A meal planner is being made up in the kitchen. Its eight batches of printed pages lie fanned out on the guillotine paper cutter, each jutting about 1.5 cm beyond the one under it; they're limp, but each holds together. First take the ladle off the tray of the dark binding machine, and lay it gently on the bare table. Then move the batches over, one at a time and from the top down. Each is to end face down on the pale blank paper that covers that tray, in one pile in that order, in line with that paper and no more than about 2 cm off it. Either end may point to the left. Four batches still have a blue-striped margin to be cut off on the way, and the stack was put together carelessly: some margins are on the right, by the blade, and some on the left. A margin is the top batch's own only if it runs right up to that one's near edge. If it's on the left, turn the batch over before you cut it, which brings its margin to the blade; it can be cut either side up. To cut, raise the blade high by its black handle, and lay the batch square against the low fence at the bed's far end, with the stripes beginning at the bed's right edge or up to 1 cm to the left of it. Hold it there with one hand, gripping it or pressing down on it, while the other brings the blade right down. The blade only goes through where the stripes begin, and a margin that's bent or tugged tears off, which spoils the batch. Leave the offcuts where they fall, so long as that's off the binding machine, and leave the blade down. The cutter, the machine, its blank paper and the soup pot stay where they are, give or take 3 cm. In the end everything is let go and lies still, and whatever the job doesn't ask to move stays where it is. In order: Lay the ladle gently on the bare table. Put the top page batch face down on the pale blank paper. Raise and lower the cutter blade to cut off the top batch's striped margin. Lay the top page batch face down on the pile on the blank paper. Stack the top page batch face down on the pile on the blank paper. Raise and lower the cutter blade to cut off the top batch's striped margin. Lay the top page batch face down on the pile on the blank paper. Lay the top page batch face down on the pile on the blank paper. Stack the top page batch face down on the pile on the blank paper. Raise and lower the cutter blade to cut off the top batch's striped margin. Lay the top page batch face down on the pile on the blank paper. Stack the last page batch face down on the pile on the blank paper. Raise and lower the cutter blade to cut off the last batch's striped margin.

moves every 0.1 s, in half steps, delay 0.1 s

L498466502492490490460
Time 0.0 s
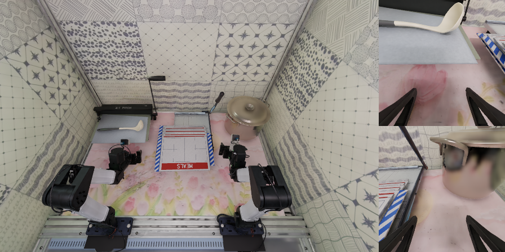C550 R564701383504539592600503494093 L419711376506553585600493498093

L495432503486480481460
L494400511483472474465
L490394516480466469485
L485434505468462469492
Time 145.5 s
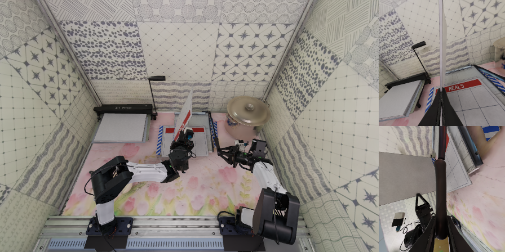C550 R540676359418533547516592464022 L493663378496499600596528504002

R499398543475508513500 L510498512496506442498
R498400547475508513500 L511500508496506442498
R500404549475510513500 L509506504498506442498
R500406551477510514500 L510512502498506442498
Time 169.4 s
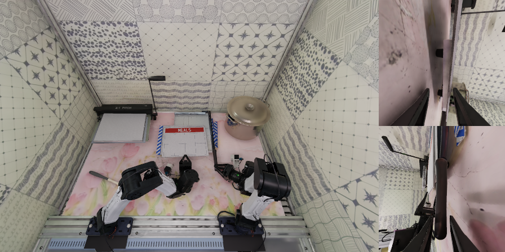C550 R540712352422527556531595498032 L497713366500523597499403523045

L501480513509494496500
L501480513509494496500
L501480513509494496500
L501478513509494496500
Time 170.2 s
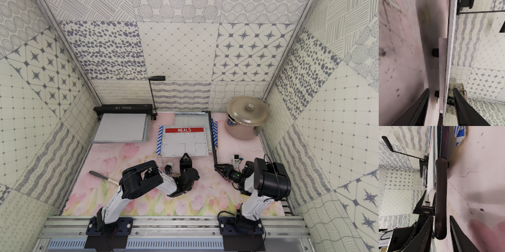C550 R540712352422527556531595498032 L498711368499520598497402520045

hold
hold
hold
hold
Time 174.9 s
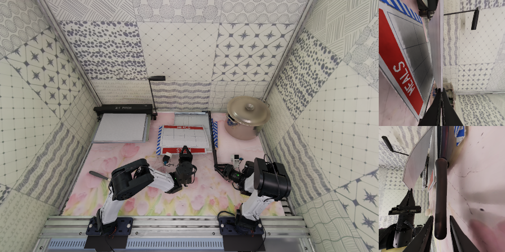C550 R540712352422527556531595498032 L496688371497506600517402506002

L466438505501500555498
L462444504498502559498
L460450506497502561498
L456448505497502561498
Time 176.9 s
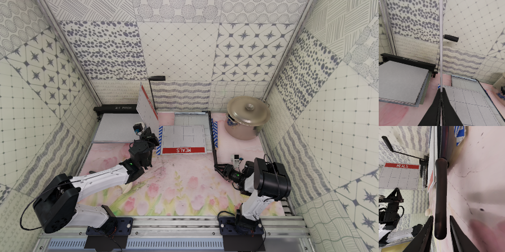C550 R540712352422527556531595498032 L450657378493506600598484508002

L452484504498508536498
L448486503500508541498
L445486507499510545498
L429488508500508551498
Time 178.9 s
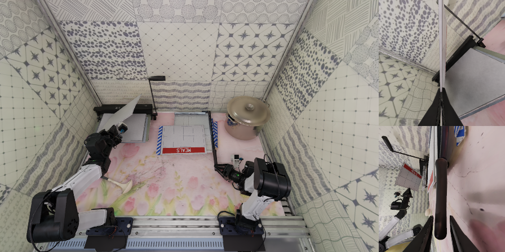C550 R540712352422527556531595498032 L403665387493514599552585492002

L484490517508508561498
L484496517508508561498
L484502517508508559498
L485520515508506559498
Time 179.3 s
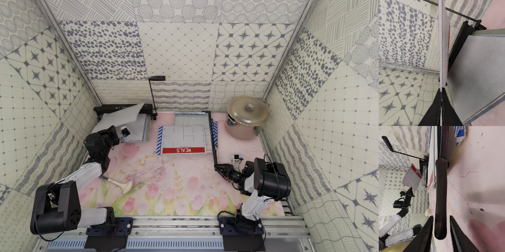C550 R540712352422527556531595498032 L400669390493515599525596487002

L485538515506506559498
L491548506507506542498
L496546501510504529498
L498534502509502516498
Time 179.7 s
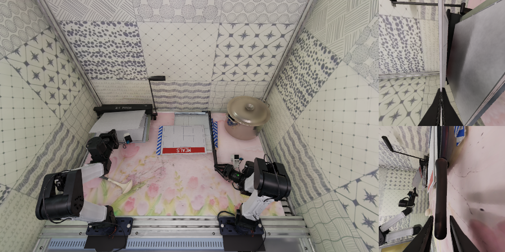C550 R540712352422527556531595498032 L398682390494518598503598482002

L498518498511500508498
L498500500513500505498
L498506498512500502498
L498510498508500500498
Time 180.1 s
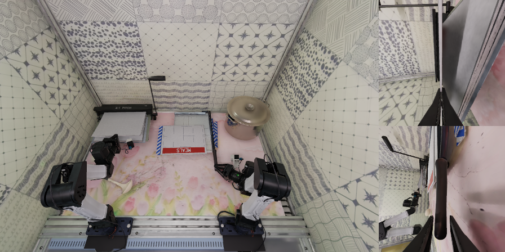C550 R540712352422527556531595498032 L398689389493519598499598481002

L498506498508500500498
L498500500508500500498
L498500502506498499498
L498504502
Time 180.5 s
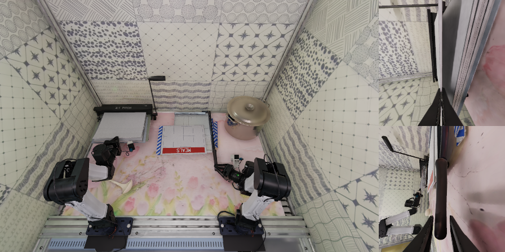C550 R540712352422527556531595498032 L398693388494519598498598481002

L498506500502498498498
L498508498
L498508498500498498498
L498506500
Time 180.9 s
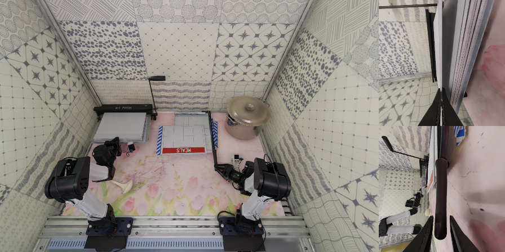C550 R540712352422527556531595498032 L398694388493519598498598481002

L498504500
L498504500
L498504500
L498504500
hold
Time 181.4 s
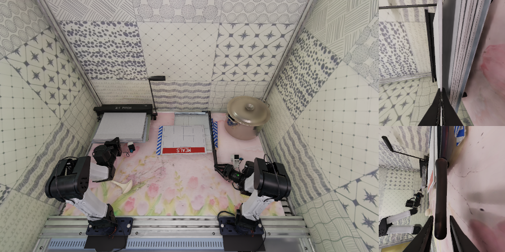C550 R540712352422527556531595498032 L398694388493519598497598481002

hold
hold
hold
L498500500499500496514
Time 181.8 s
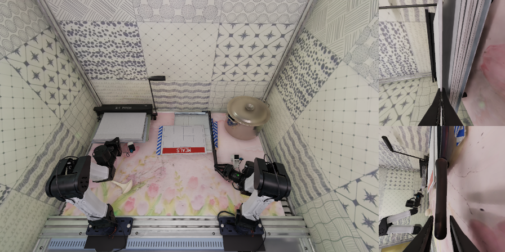C550 R540712352422527556531595498032 L398694388493518598498598481002

L500500500499500496509
L501498496498500498506
L499494494
L501490478
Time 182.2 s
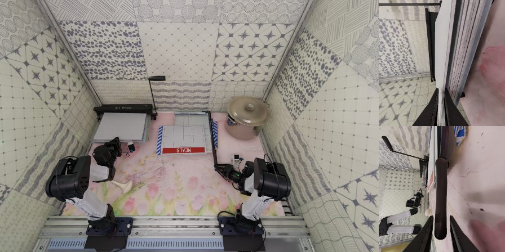C550 R540712352422527556531595498032 L398695388493519598501598481011

L502490462
L520486443502502502535
L534480434502502500535
L538470447506504501519
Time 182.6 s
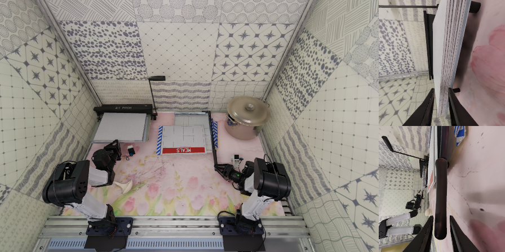C550 R540712352422527556531595498032 L400696379493522597502597478045

L553468460506504499500
L564480468504504499500
L578490467501502496500
L552490476
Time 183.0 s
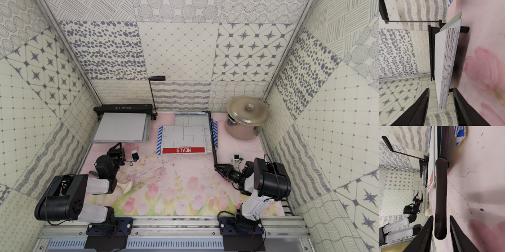C550 R540712352422527556531595498032 L411694372498521598503598479045

L546488483502496498500
L550488486502494498500
L571492482
L550488486
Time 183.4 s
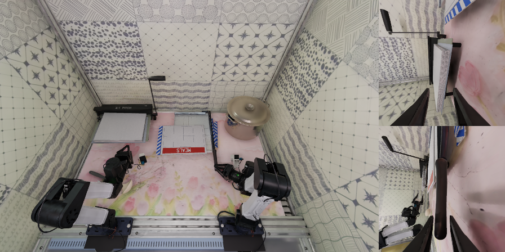C550 R540712352422527556531595498032 L423695369501523597504597477045

L544488493502492500500
L547492500502490500500
L573492501500494500500
L556488508502494500500
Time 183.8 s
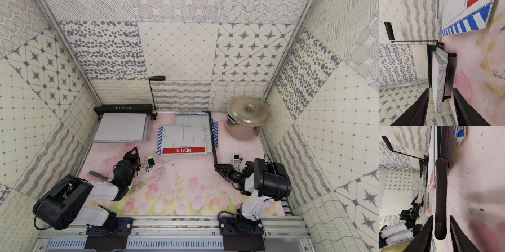C550 R540712352422527556531595498032 L434697367502525597503597475045

L551482511504490499500
L557488510504490499500
L578492508502492500500
L558488508504494501500
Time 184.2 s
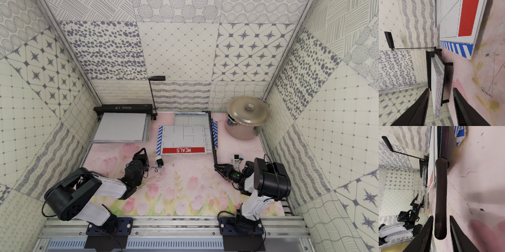C550 R540712352422527556531595498032 L445698367501526597503596474045

L552486505504492499500
L558492498504492499500
L579496494504494499500
L560492494504496499500
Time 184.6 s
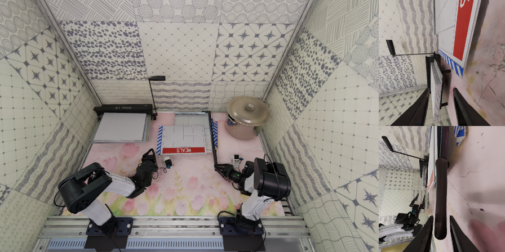C550 R540712352422527556531595498032 L456699366501526597503597474045

L553494491504494499500
L556498485506492499500
L576504479506494501500
L559500484506496499500
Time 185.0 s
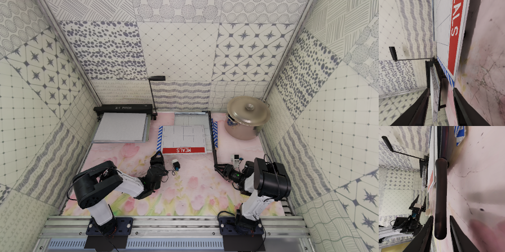C550 R540712352422527556531595498032 L466702363500525597502597475045

L550504494504494499500
L553514503504492499500
L572526507504494499500
L583530503
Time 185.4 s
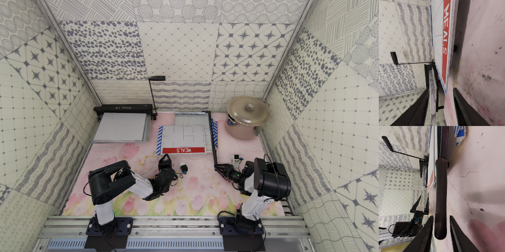C550 R540712352422527556531595498032 L476706362499524597502597476045

L583526503506498499500
L573514505507496497500
L567506512509496498500
L557498518508496500500
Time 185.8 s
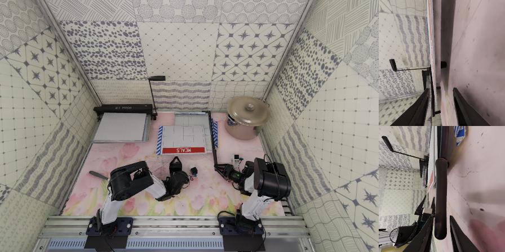C550 R540712352422527556531595498032 L488712362499523597503597477045

L549494520508496500500
L536490524506498501500
L527488526
L521488527
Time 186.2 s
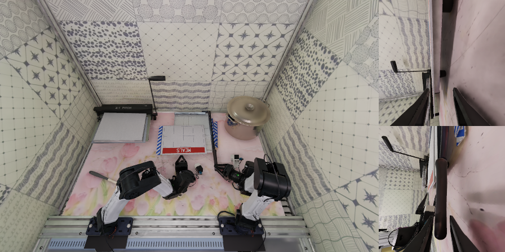C550 R540712352422527556531595498032 L493713365498521598505598480045

L518488520
L512490523501502506500
L510490522501502506500
L509492524501504506500
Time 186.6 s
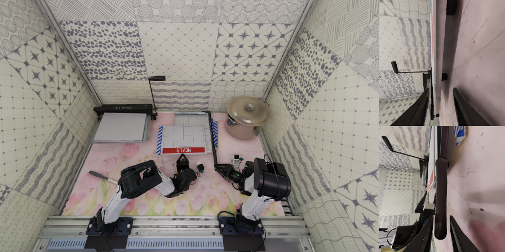C550 R540712352422527556531595498032 L494712368497520598506598480045

L511492525501504506500
L511490527499504504500
L514488521
L513488517
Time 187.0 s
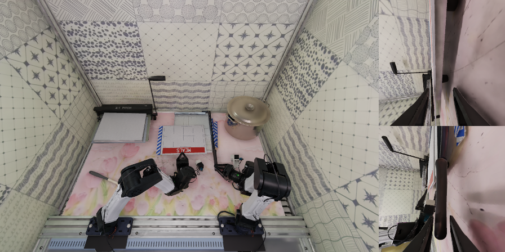C550 R540712352422527556531595498032 L494712371497520598505598480045

L514490509501504504500
L514490509501504504500
L512490509
L512490509
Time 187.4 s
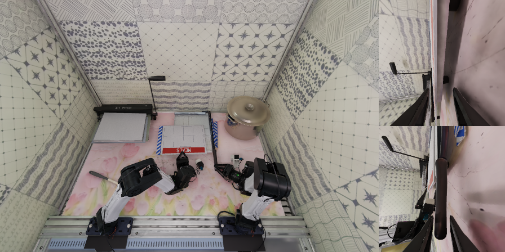C550 R540712352422527556531595498032 L494712371497520598505598480045

L509492506
L505496505
hold
hold
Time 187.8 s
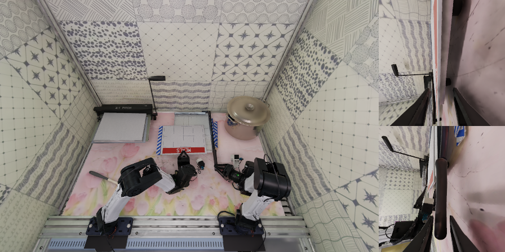C550 R540712352422527556531595498032 L496711372498520598503598480045

hold
hold
hold
R500498500 L500492498500500500460
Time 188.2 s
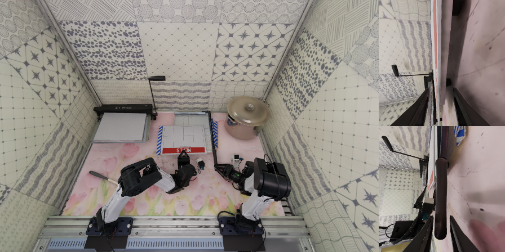C550 R540712352422527556531595498032 L496711372498520598503598480045

R500496500 L502482498500500500460
R500496500 L502476500500500500474
R500496500 L500480498498500502495
L499478496
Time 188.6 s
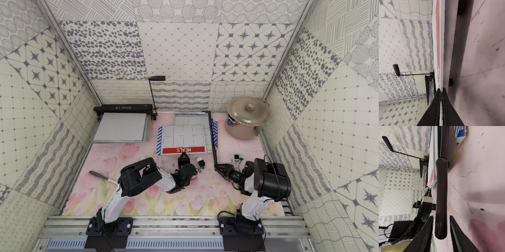C550 R540711352422527556531595498032 L496710372497519598502598481004

L499478496
R500498502498500500486 L499474496
R500498502498500500486 L499472496
R502498502500500500492 L500450500511502496498
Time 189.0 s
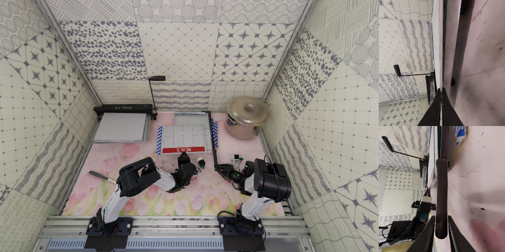C550 R540711351422527556531595497022 L496708372497520598501598480003

L500432502521502498498
L500430502523502497498
L498428502519500496498
R500498502500498500506 L495432503515500495498
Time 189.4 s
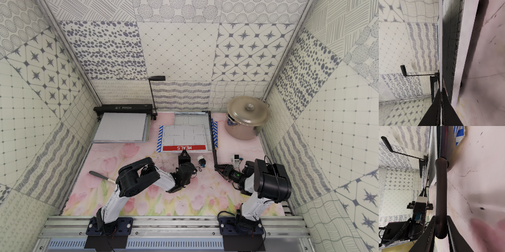C550 R540711351422527556531595497022 L497703373499513599500599487002

L493434503513498495498
L493432505512498492498
L493432505512498490498
L493432505510498490498
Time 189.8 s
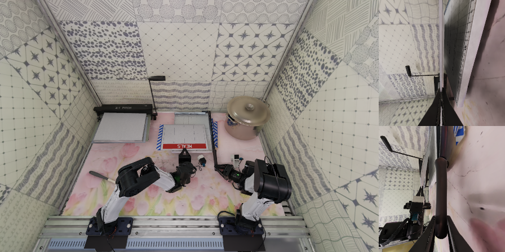C550 R540711351422528556531595497022 L497700374499510599497599490002

L493432503511498488498
L495434503511498488498
L495434503511500488498
L496438501511500488498
